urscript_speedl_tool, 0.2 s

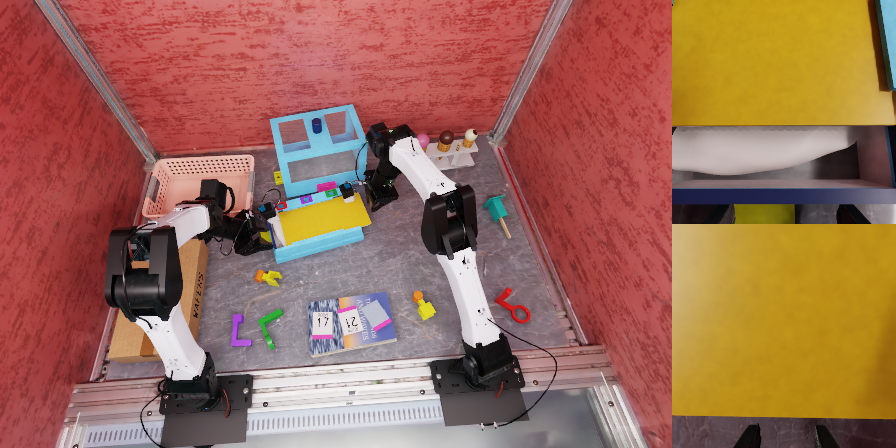R 84 837 582, -22 97 -8, -31 1 95, 26. L -208 844 480, 61 77 19, 29 0 -96, 51. Camera 887, -2 85 53, 100 2 0

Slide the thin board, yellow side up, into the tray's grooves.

speedl(in_tool([0.036, -0.001, 0.009, 0.00, 0.00, 0.00]), a=5) # right
rq_move(178) # right
speedl(in_tool([-0.002, 0.001, 0.001, 0.00, 0.00, 0.00]), a=5) # left
rq_move(113) # left
